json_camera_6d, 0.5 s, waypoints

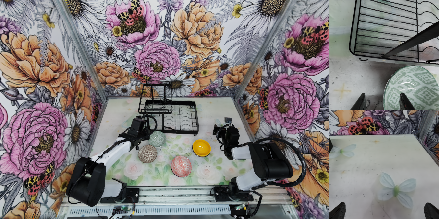R 391 114 941, 14 -49 86, 99 6 -13, 93. L -122 155 891, 20 5 98, 97 -17 -19, 37. Camera 892, 0 -64 -77
{"right": {"position": [0.391, 0.114, 0.941], "rotation": [-0.007, -0.871, -0.492, 0.990, 0.065, -0.128], "gripper": 0.093}, "left": {"position": [-0.122, 0.155, 0.891], "rotation": [-0.160, -0.984, 0.084, 0.966, -0.173, -0.193], "gripper": 0.037}}

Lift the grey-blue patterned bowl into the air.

{"right": {"position": [0.381, 0.119, 0.933], "rotation": [0.002, -0.885, -0.466, 0.993, 0.058, -0.105], "gripper": 0.093}, "left": {"position": [-0.114, 0.167, 0.901], "rotation": [-0.165, -0.979, 0.120, 0.964, -0.186, -0.193], "gripper": 0.036}}
